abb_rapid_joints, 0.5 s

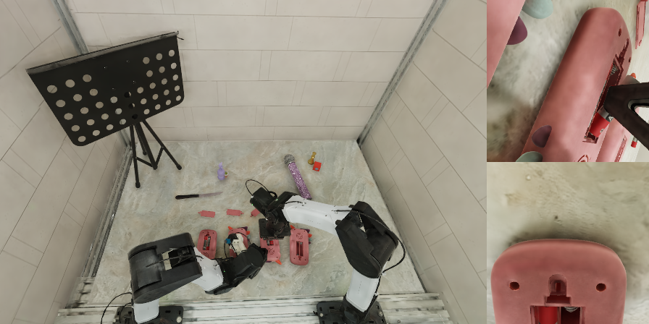R joints 42 107 67 -48 1 39, 250 -84 37, 5 0 -100, 5 -100 0, 10. L joints -69 106 32 38 -19 -103, 194 -54 32, 57 -60 -56, 40 -40 83, 0. Camera -106 53 902, 63 -4 -78, -3 -100 3
T_ROB_R: MoveAbsJ [41.8,106.5,66.9,-47.8,0.9,39.5], vmax, fine, tool0;
T_ROB_R: g_MoveTo 9.6;
T_ROB_L: MoveAbsJ [-68.5,106.3,31.8,38.4,-19.1,-103.0], vmax, fine, tool0;
T_ROB_L: g_MoveTo 0.0;

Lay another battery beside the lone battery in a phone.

T_ROB_R: MoveAbsJ [41.8,106.4,67.0,-49.8,-0.3,39.6], vmax, fine, tool0;
T_ROB_R: g_MoveTo 24.7;
T_ROB_L: MoveAbsJ [-68.5,106.0,32.3,36.2,-19.0,-103.1], vmax, fine, tool0;
